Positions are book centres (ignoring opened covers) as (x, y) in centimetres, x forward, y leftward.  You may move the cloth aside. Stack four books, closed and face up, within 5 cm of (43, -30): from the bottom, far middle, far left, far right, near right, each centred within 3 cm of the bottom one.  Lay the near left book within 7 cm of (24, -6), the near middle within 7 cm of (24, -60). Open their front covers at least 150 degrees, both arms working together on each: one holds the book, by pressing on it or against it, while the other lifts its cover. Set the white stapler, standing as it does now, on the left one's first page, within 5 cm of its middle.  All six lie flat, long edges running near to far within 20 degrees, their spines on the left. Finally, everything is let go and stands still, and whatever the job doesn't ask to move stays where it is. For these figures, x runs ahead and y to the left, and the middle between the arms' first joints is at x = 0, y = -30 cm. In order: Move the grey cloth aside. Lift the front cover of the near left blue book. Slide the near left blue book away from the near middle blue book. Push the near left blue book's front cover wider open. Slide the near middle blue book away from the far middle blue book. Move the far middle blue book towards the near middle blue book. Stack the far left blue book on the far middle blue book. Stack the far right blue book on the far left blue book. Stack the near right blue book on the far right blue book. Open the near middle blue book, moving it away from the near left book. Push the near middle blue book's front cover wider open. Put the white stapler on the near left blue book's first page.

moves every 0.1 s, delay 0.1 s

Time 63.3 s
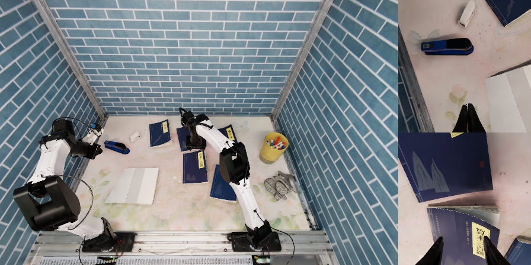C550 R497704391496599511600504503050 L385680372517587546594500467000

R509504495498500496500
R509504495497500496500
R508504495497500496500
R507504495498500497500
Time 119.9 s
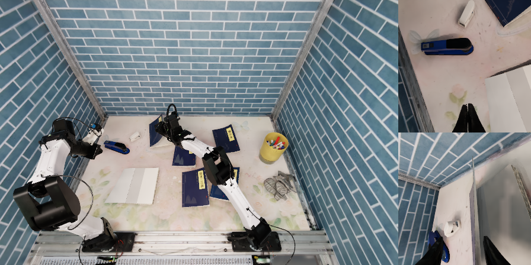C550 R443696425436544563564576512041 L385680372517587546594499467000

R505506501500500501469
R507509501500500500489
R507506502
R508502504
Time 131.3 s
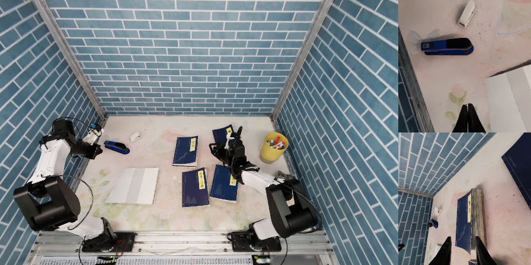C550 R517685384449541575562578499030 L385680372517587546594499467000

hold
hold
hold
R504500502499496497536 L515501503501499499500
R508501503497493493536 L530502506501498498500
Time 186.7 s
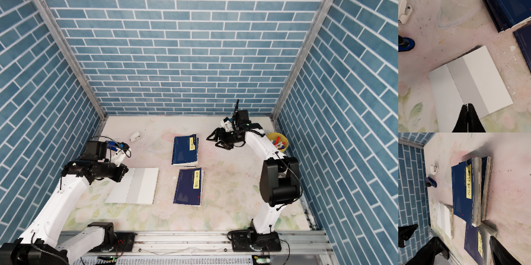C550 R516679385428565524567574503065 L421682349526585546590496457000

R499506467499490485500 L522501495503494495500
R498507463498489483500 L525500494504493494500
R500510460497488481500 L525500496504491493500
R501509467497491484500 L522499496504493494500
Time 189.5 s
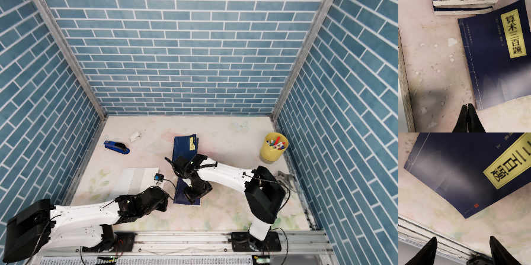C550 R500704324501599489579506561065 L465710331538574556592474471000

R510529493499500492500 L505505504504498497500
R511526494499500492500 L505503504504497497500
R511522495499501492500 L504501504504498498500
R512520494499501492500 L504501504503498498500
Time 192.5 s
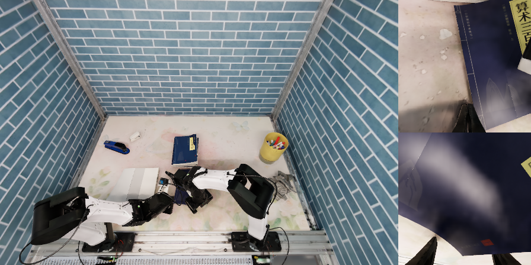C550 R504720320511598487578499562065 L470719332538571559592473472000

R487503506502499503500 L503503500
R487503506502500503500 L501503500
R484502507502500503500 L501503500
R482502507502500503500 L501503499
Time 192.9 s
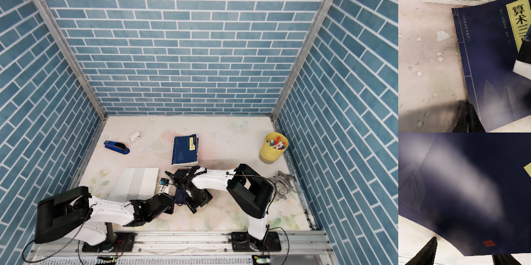C550 R503720320512598486578499562065 L471719332539570560592472473000

R479501507503499503500 L501503499
R480501506503500503500 L501503500
R484501505502500503500 L501503499
R487501505502500504500 L501503499
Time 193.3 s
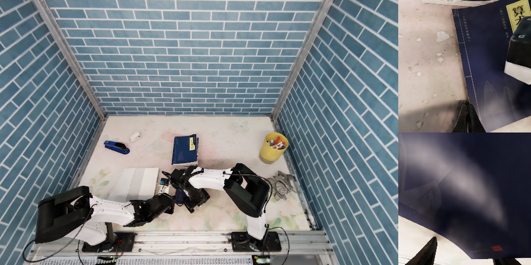C550 R501720321512598487578498562065 L471719332539569561592472473000

R487501505502500504500 L501503499
R487501505502500504500 L501503498
R487501505502500504500 L500503498
R487501505502499505500 L500503497
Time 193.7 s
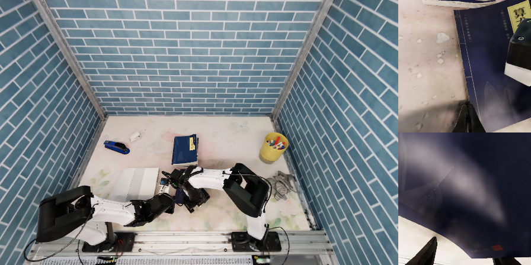C550 R501720321513598487579498562065 L471719333538569561592473473000

R487501505502499505500 L500503497
R488501504502499505500 L500503498
R489501504502499504500 L499503498
R489501504502499504500 L500503498
R489501504502499504500 L500503498
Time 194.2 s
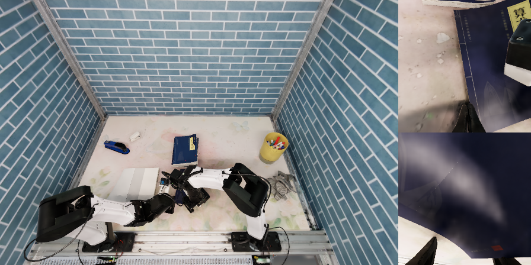C550 R501720321514598487578497562065 L471719333538569562592473473000

R490501504502500504500 L499503498
R490501504502500505500 L500503498
R490501504502500505500 L500503498
R490501504502500505500 L500503498
R490501504502500505500 L500503498
R490501504502500505500 L500503498
R490501504502500505500 L500503498
R490496504502500505500 L500503498
R489492504502500505500 L500503498
R488485505502500505500 L500503498
R486478505502500505500 L500503498
R484472504502501506500 L500503497497499499500
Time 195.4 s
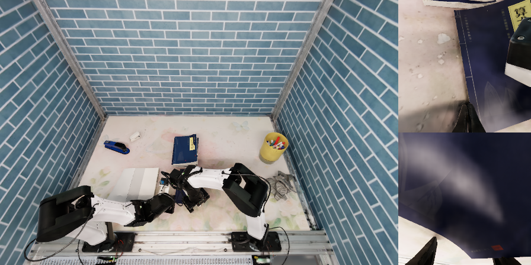C550 R501719321514598487578496562065 L471719333537569562593473474000

R482469503502502507500 L500503497496497497500
R481470503504506511500 L501503496495497495500
R480471504506509514500 L501503496495497495500
R479472504508512517500 L502503496494497495500
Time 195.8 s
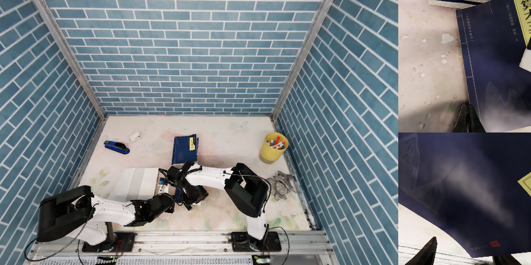C550 R499714322514598489581495559066 L471719333537569563593471478000

R478472505508513518500 L502503496494497495500
R479476505508514518500 L502503496494497495500
R480480504507514517500 L502503495494497495500
R481482503507514516500 L502503495494497495500
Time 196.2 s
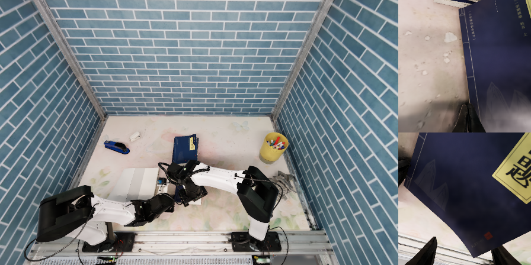C550 R495707324502600496587500548066 L470719333536569563593467483000

R481482503507514516500 L502503495494497494500
R481483503507514516500 L502503495495498495500
R481483503507514516500 L502503495495499496500
R481484503506515516500 L503503495496500497500
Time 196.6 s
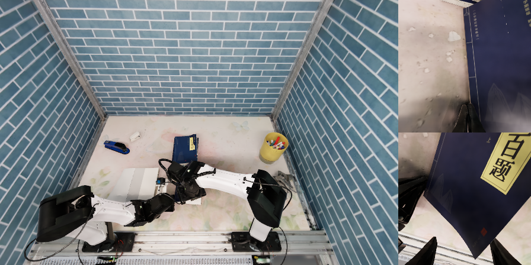C550 R492702325492600505593506537066 L470719334536569563592463488000

R482485503506515516500 L503503495496500497500
R487489505506515516500 L503503495496501498500
R493492507506515514500 L502503495497501498500
R506495507505516511500 L502503496497502499500
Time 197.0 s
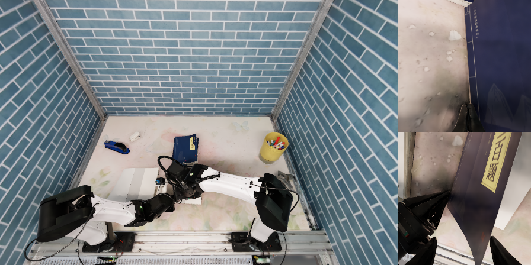C550 R484698327477596514595519526066 L471719333537569562591460490000

R512495509505517508500 L500503496
R514496510506518507500 L499503497
R513496511506518507500 L498503498
R513498511506518506500 L497503498
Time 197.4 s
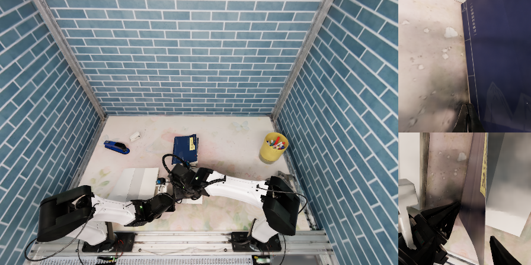C550 R482697329467592523594530515066 L472719333539569561590458489000

R513498511506518506500 L497503498
R514498509505514504500 L497503498
R516498509505514504500 L497503499
R517497509506516505500 L497502499
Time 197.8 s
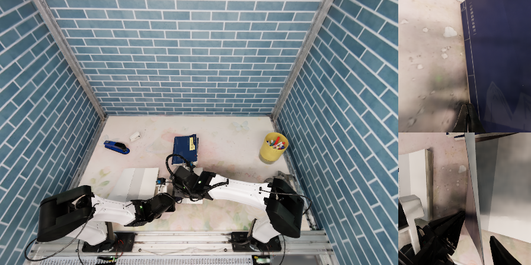C550 R481697332463587532592538505066 L472719333539569561590458489000

R518497510506518506500 L497502498
R518496511507519507500 L497502498
R518497510505515504500 L497502498
R517498507504511501500 L497502498
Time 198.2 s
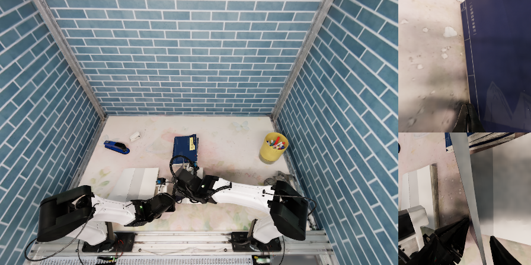C550 R481696334460582541589546496066 L472719333539569561590458489000

R517499505502507499500 L497502498
R518501502501505497500 L497502499
R519503501501504496500 L497502500
R520503501500504496500 L497502500
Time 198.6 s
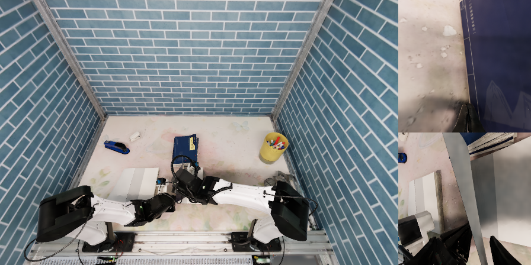C550 R481695335459580544587549493066 L472719332540569560590458489000

R518503501500504496500 L498501500
R513504500499503496500 L498501499
R509505499499502496500 L498501500
R506505499499501497500 L498501500
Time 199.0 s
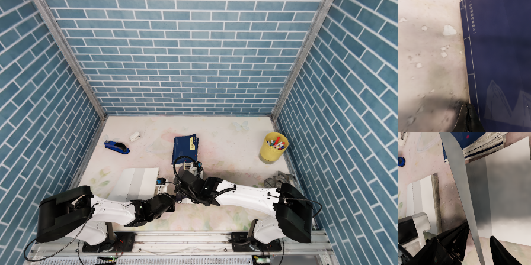C550 R484694335461580546587548491066 L472719332540569560590458489000

R504503500 L498501501
R501502500 L498501500
L498501501
L498501501
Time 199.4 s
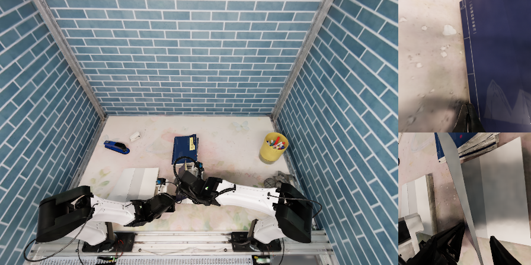C550 R485695335463581546588546490066 L472719332540569560590458489000

L498501501
hold
R499500500500498501460 L494497500
R499500500500496501460 L489492499
R499499499500494501460 L485480497
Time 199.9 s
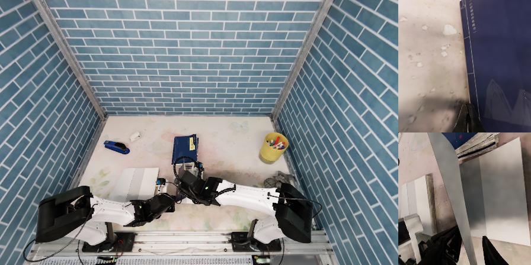C550 R486696335464581546589545490037 L471719332540570559590458489000

R496497498500493501473 L485471499
R494495498500493502485 L491469503503499499500
R498500497499495500500 L497466506504499497500
R498501496499496500500 L501467508505499496500
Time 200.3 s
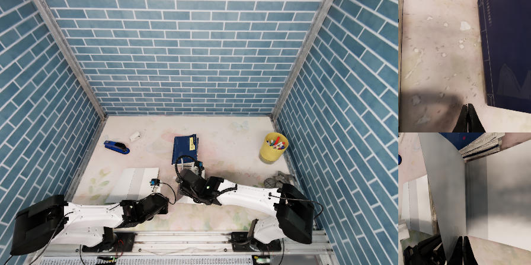C550 R486695336461580545589546494003 L464717328536575556592463489000

R498500496499497500500 L505463510505498494500
R498500496499497501498 L510460513507498492500
R498500496 L513460514507498491500
R498500496 L513462514507498490500
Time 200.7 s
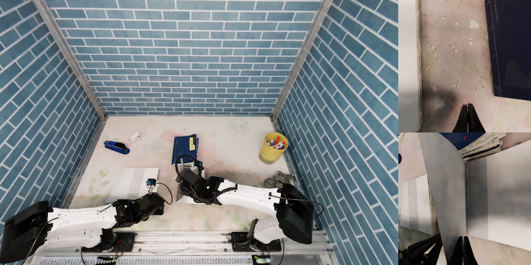C550 R486695336461580545589546495003 L460714326533577554594466490000

R498500497 L513463514507498490500
R499500498 L514461514508499490500
L516460515508499489500
L517462516509499489500
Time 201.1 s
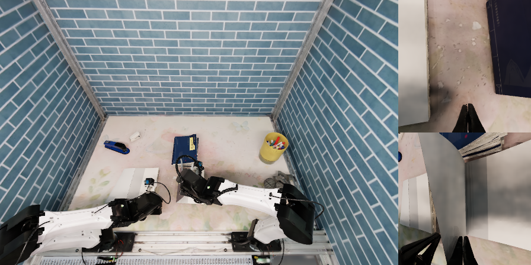C550 R486695335461580544589546496003 L458712326532578553594467490000

L518464516509498489500
L519467516509498489500
L520466516509498489500
L521466517509498488500
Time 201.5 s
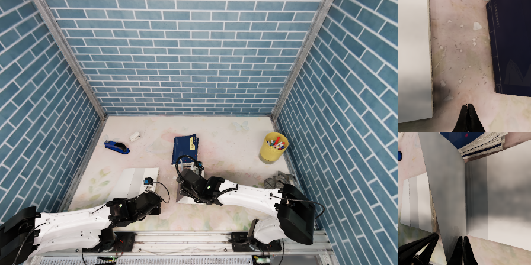C550 R485695335460580544589546496003 L457711325532579553594468490000

L521466517509498488500
L519469516509498489500
L513478512507498492500
L507487508505499495500
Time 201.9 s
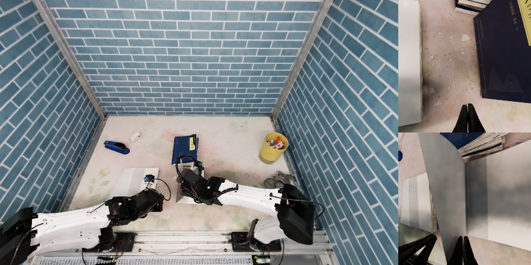C550 R485695335460580544589546496003 L461705328537574557592462489000

L503494505503499497500
L501497502
hold
L499502500
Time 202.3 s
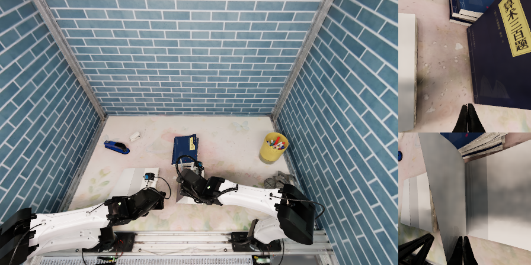C550 R485695335460580544589546496003 L462702330539570560590459489000

L499503499
L498503499
L498503499
L498503499
L499503499
L499503498
L499503498
R509499500 L511502508497503500500
R519498500 L522501517495505499500
R527497500 L534498525494507497500
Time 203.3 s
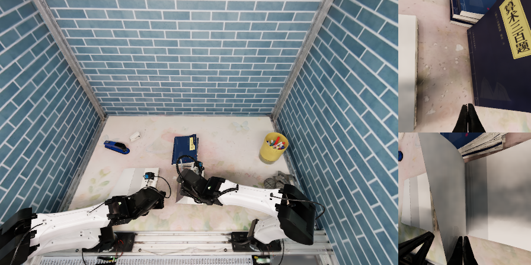C550 R486695335459580543588547496003 L462703331538571559591460490000

R523498501 L535490519497508494500
R528498502501499497498 L541485519498509491500
R534499502502499497498 L542488520497510492500
R544499502502499497498 L546491525495510493500
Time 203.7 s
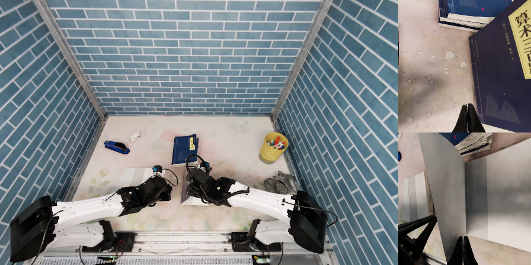C550 R493694334457580542587549495003 L470704338541574554590459488000

R534499501502499496498 L537492517496508493500
R533499501502497496498 L539493513497507492500
R535499502503497496498 L542496510496506493500
R544500501503497497498 L549499514496506493500
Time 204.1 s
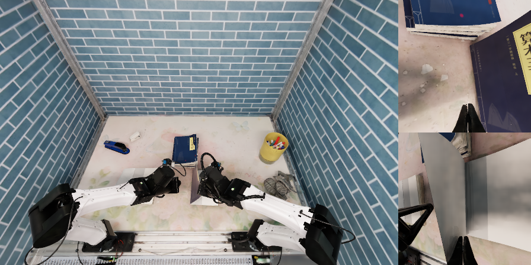C550 R505694334457580542587549494003 L480704344546574548588455486000

R533500501502498496498 L539496510497504494500
R531500499502496496498 L539497507497503493500
R532501499501495496498 L542500505496502493500
R542501499502496497498 L552504505496502493500
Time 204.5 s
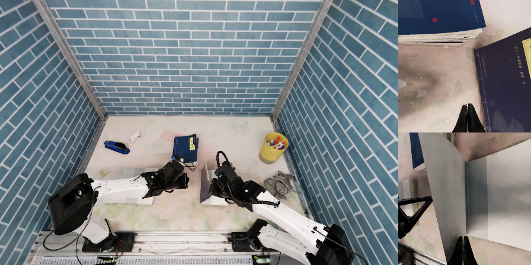C550 R516694334458580542587549494003 L490704349549574545586452484000

R532499499502496497498 L541503503496501494500
R529500497502493497498 L541501503496501494500
R531501496501492497498 L543501504496500493500
R539501497501493497498 L551504506495501493500
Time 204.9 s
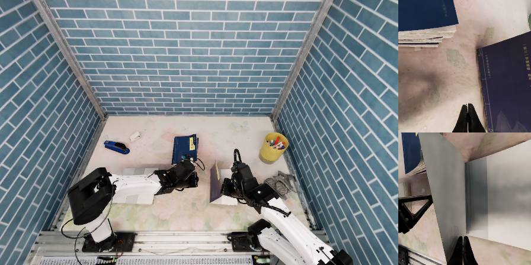C550 R528694335458580543587549493003 L501706351552574543585449485000

R528500496501493497498 L540505501496501495500
R523501493501490497498 L539506501495501495500
R523500493501489498498 L541506502495501494500
R531499495501492499498 L550508504494501494500
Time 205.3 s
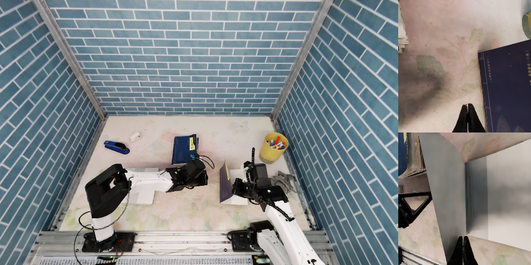C550 R540695335460580544587548493003 L513708353555573541583446485000

R522498496502492498498 L538508500495501496500
R515497496502490498498 L537510498494501496500
R512498496501491498498 L534511498494501497500
R513498496500493499498 L536513500494501497500
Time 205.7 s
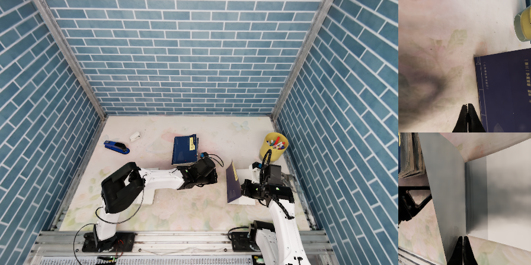C550 R548696335459580544588548495003 L524709356558571539580442486000

R512497497500494498498 L531514497494501498500
R508497497500495497498 L523517495495501499500
R504497498500496497498 L518518494495501499500
R502497498500497498498 L515518495496501500500
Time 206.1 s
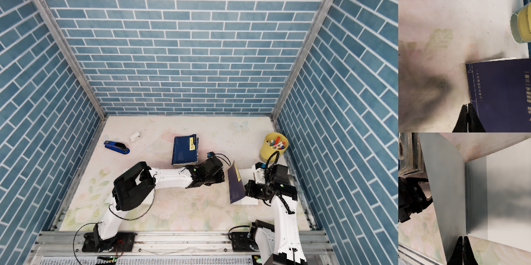C550 R551696334457579543587549498003 L532712357560571538579440487000

R502497498499497498498 L514517496496501500500
R502497498499498498498 L513513496497501499500
R502497499499498498498 L514510495497501499500
R502497500 L515509494497501499500
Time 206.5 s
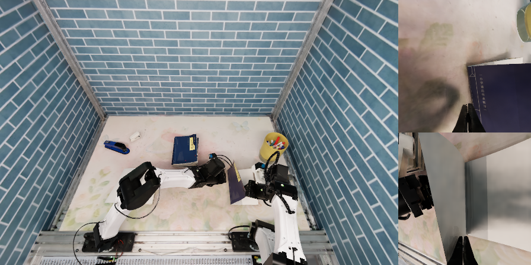C550 R551696334456579542588548499003 L534715357559572537580441488000

R502497500 L517508494497501499500
R502498501 L514509494
R502499501 L510509494
L506510494
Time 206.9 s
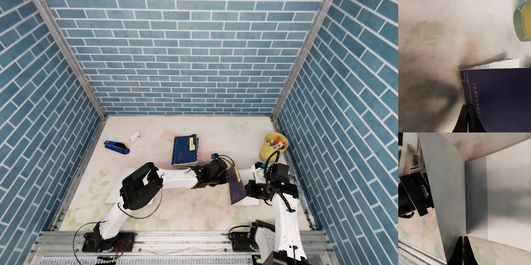C550 R551695334456580541588548500003 L538715358560571537579440487000

L505510494
L505509494
L505509495
L504508495
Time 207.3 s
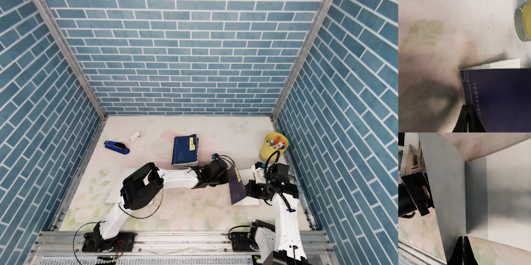C550 R551695334457580541588548500003 L538716357560571536579440488000

L503505496
L502501498
L502499499
hold
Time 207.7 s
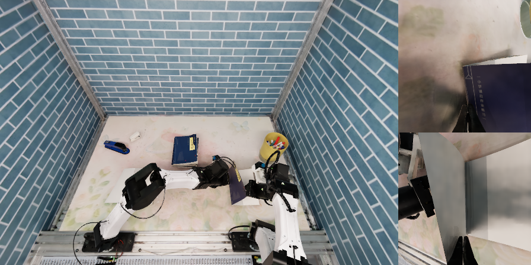C550 R551695334457580541588547500003 L539718356559573535579440489000

hold
hold
R499495502500499501540 L502500501501499499500
R497490504500498502540 L503500503501497500500
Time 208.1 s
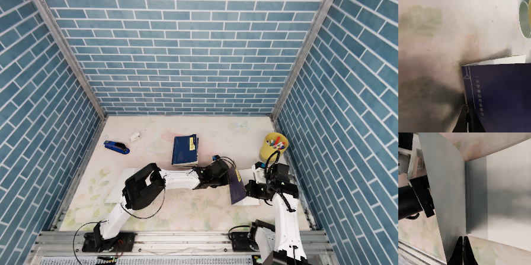C550 R552695334457580541588547500009 L539718356560572534579440489000

R491484503501498504534 L504500503
R485483500500498508510 L504500504
R478484496499498511505 L502501503
R472483496499497513500 L500501502
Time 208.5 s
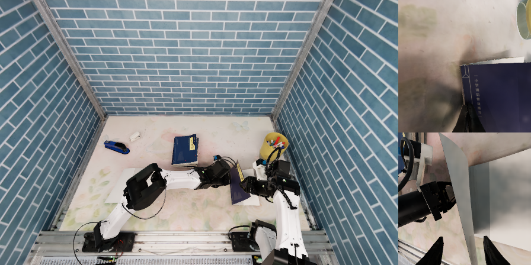C550 R551691336456580542587549499050 L541718356560572535579439490000

R468484496500497513500 L485497502
R466486496500498514500 L470492501
R473489497500499512500 L468491501
R475493498500500510500 L467473503
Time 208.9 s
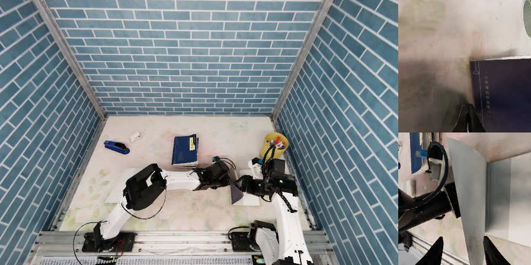C550 R544687335449576541583556501050 L537719355559573535580440491000

R476497498499500509500 L466465508
R474499498500499509500 L462457509503501498500
R481501499499500507500 L471460508503501497500
R479504499499500506500 L470462508506505502500
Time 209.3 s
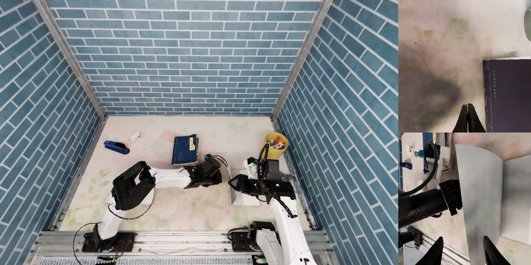C550 R537685334443572541579562501050 L528713356558574535580441493000

R476506500499500506500 L466469508508508508500
R476507499500500506500 L463475506508509511500
R477509501500502504500 L458473508509510513500
R477511503501502503500 L456472508510511514500
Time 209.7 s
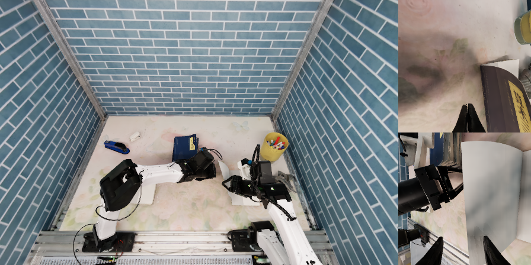C550 R530686333439569539576565501050 L520705360556574536582445485000

R479511503 L459475505509511513500
R481513505501503501500 L457474505509511514500
R483513506502504501500 L455474505510512515500
R484513505502503501500 L458477505509511514500
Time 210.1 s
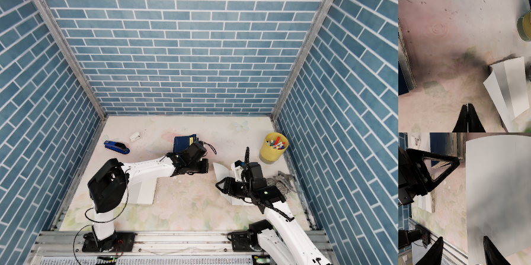C550 R523689333438569538575566501050 L510698363551578537586456474000

R486513505503503501500 L457474507510511514500
R487512506503502501500 L456472507510512515500
R488512505 L460472507510511513500
R495505502 L459467509511511513500
